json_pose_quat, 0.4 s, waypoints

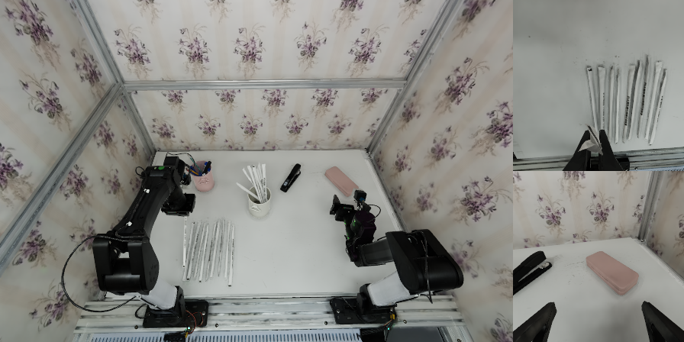R 364 -314 118, 98 -13 -17, -14 -99 -4, 84. L 293 298 150, 9 -4 -100, -5 -100 4, 6. Camera -126 51 877, 65 -1 -76, -2 -100 0
{"right": {"position": [0.364, -0.314, 0.118], "rotation": [0.030, 0.762, -0.068, 0.643], "gripper": 0.084}, "left": {"position": [0.293, 0.298, 0.150], "rotation": [0.020, 0.998, -0.025, 0.046], "gripper": 0.006}}

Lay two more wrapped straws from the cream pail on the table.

{"left": {"position": [0.295, 0.329, 0.061], "rotation": [0.002, 1.000, -0.001, -0.026], "gripper": 0.004}}
